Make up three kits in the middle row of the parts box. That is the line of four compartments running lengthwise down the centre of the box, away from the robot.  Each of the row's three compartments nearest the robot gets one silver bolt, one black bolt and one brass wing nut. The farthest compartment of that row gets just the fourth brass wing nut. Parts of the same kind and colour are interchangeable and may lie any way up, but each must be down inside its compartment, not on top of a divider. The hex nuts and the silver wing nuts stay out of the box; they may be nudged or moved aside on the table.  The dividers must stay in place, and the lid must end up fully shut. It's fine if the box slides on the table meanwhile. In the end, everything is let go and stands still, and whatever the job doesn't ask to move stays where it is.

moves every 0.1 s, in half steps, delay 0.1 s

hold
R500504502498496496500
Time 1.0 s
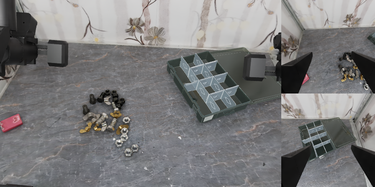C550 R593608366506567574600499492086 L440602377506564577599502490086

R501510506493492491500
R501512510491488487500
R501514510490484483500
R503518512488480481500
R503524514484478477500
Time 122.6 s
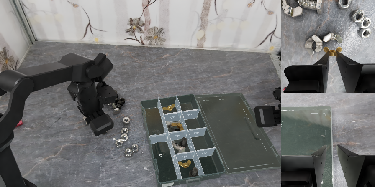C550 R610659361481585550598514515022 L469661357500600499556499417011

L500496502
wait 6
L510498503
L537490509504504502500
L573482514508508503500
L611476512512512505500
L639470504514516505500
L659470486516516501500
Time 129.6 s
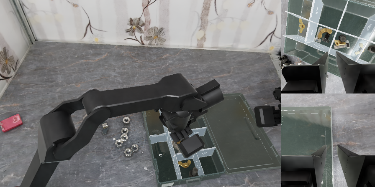C550 R610659361481585550598514515022 L529654347505597525557518419015

L433504558500436480500
L427504559502430480500
L420506555502426478500
L414506552502426478500
L414506546504426478500
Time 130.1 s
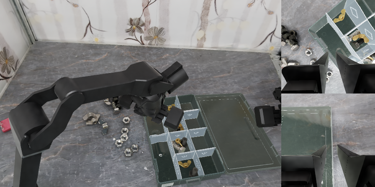C550 R610659361481585550598514515022 L513654360506595530592507461015

L415508540504428478500
L418508531504434478500
L424508527504440480500
L431508520504446482500
L445508513503456484500
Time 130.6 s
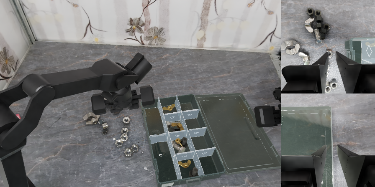C550 R610659361481585550598514515022 L492656369504593536598489518015

L459506508503468488500
L474502506501480494500
L490500501500492498500
hold
hold
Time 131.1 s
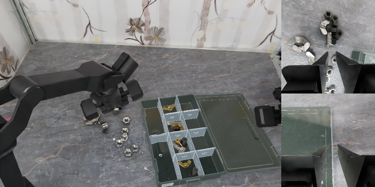C550 R610659361481585550598514515022 L485657371502592538591482537015

hold
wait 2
L498512504500500500520
L500522504500500500520
L501528506500500500510
L501530508
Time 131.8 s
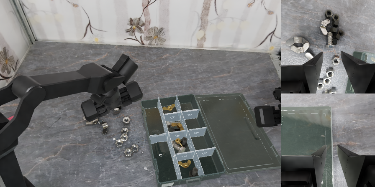C550 R610659361481585550598514515022 L485659371502592538591482537037

L499518506
L499514506
L503518506
L501524508
L501522510
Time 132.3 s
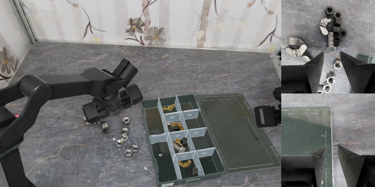C550 R610659361481585550598514515022 L485665373502592538591482537035

L499520508
L501520506
L501514506
L500510504
L500506500500500500494
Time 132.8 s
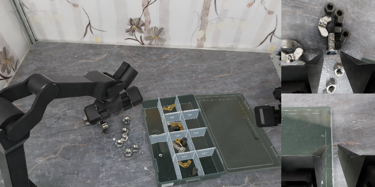C550 R610659361481585550598514515022 L485669375502592538591482538035

L500502500500500500494
L500500500500500500488
L498500502500500500488
L500500502500500498488
L502498502500500498488
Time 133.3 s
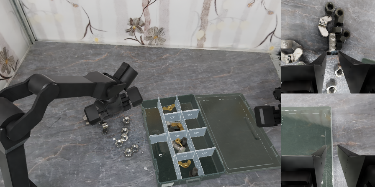C550 R610659361481585550598514515022 L485669375502592538591482538022

L500502500500500500488
L500500500500500500494
L500502498500500500494
L500488500500500500494
L500478500500500500504
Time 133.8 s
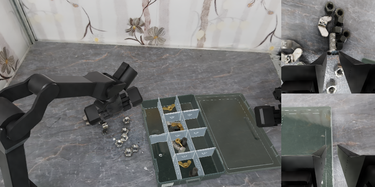C550 R610659361481585550598514515022 L485669375503592538591482538021

L500470502
L498470500
L500468500
L500472500
L500472500
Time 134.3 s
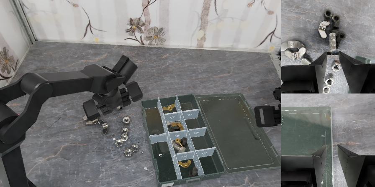C550 R610659361481585550598514515022 L485662375503592538591482537022

L498472500
L500470500
L500468502
L500468502
L500476500
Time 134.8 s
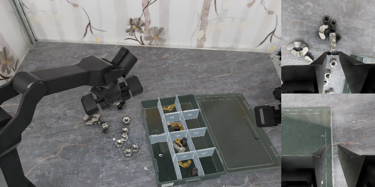C550 R610659361481585550598514515022 L485655375503592538591482538022

L502490500
hold
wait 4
L506498497500504500500
L517498492498514504500
L537496483495528508500
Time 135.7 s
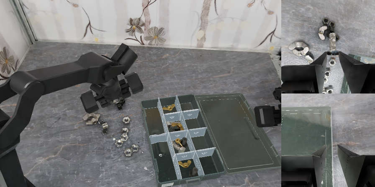C550 R610659361481585550598514515022 L486653375503592538592482536022

L556496473493544511500
L571496462491556513500
L582494453491566515500
L589494440489572517500
L592492430489578517500
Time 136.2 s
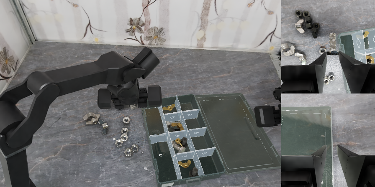C550 R610659361481585550598514515022 L502652366508595529600493493022

L593492418489584517500
L589494410489586517500
L582492407491586515500
L572494403491584513500
L562494404493578513500
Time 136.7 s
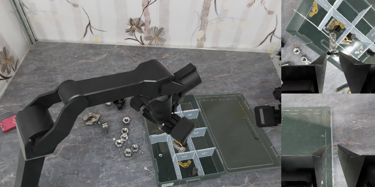C550 R610659361481585550598514515022 L526650342511599512565502424022

L552496409493570511500
L541494420493562509500
L530496433495552506500
L522498448496538504500
L513500467498522504500
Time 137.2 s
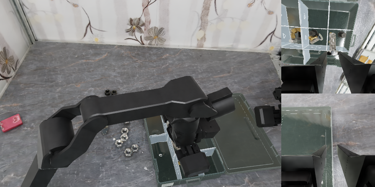C550 R610659361481585550598514515022 L535648324508600502522500402022

L503500488498508502500
hold
hold
hold
hold
